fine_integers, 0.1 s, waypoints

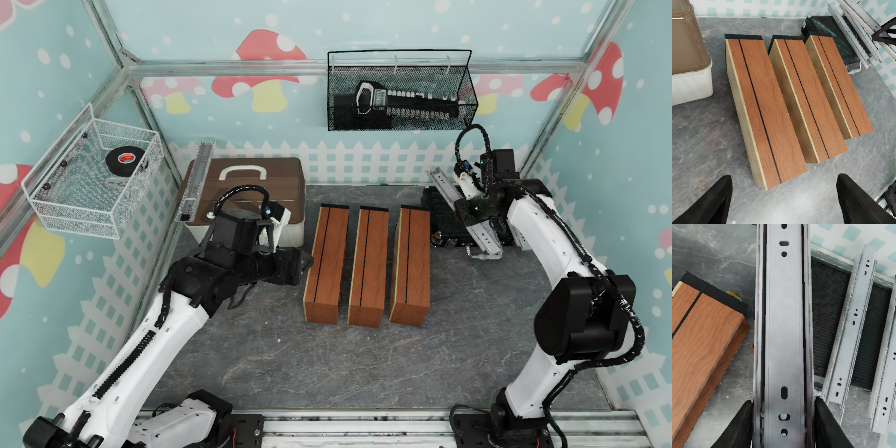R 458 -280 198, 54 3 -84, 30 -94 16, 40. L 275 138 259, 55 -53 -65, -41 -85 34, 72. Camera -127 57 873, 63 -1 -78, 0 -100 1
45804,-27963,19840,29062,5185,8565,4050,27536,13844,25899,24529,-3778,9441,7167

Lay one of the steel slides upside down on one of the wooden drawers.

43734,-24864,26239,25485,10749,9984,0,27594,13095,26249,22994,-3232,7699,7196
